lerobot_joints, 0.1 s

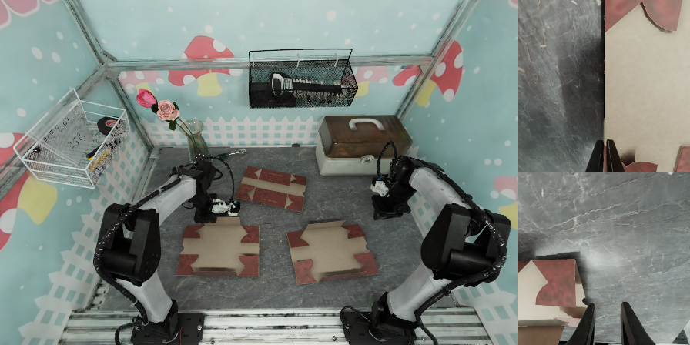R joints -14 103 80 -69 -1 -17, 308 -383 91, -4 3 -100, 2 -100 -3, 22. L joints -14 105 74 -58 7 78, 319 206 61, -1 -13 -99, -100 2 1, 2. Camera -52 41 797, 62 0 -78, -1 -100 0
{"right_j1.pos": -14.4, "right_j2.pos": 103.1, "right_j3.pos": 79.6, "right_j4.pos": -69.0, "right_j5.pos": -1.3, "right_j6.pos": -16.6, "right_grip.pos": 24, "left_j1.pos": -13.7, "left_j2.pos": 104.6, "left_j3.pos": 74.2, "left_j4.pos": -58.2, "left_j5.pos": 7.0, "left_j6.pos": 77.9, "left_grip.pos": 2}

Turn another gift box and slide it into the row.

{"right_j1.pos": -14.3, "right_j2.pos": 102.2, "right_j3.pos": 82.0, "right_j4.pos": -71.9, "right_j5.pos": -0.3, "right_j6.pos": -16.4, "right_grip.pos": 24, "left_j1.pos": -13.8, "left_j2.pos": 105.2, "left_j3.pos": 73.8, "left_j4.pos": -58.3, "left_j5.pos": 7.3, "left_j6.pos": 77.9, "left_grip.pos": 0}
